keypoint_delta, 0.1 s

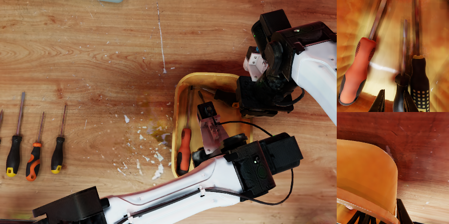R 175 715 128, -20 94 -27, 98 19 -5, 4. L 101 725 37, -7 98 17, 96 2 29, 25. Camera 763, 1 98 18, 100 -1 0

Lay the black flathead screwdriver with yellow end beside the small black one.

R500500500504501500496499500 L505520501498501497507502499
